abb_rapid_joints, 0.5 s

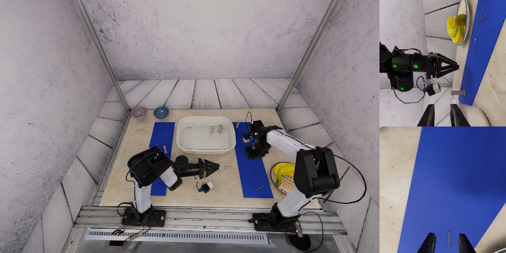R joints 12 96 66 -56 0 -7, 304 -245 74, 8 1 -100, 32 -95 1, 22. L joints -44 108 24 82 36 90, 214 -40 125, 17 -98 -4, -2 4 -100, 16. Camera -157 50 862, 65 6 -76, 4 -100 -4
T_ROB_R: MoveAbsJ [11.6,95.9,66.0,-55.9,0.0,-7.1], vmax, fine, tool0;
T_ROB_R: g_MoveTo 22.3;
T_ROB_L: MoveAbsJ [-43.5,108.4,23.6,82.2,35.9,90.3], vmax, fine, tool0;
T_ROB_L: g_MoveTo 15.8;

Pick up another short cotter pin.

T_ROB_R: MoveAbsJ [9.1,92.0,55.6,-53.3,-0.3,-10.6], vmax, fine, tool0;
T_ROB_R: g_MoveTo 22.2;
T_ROB_L: g_MoveTo 14.4;
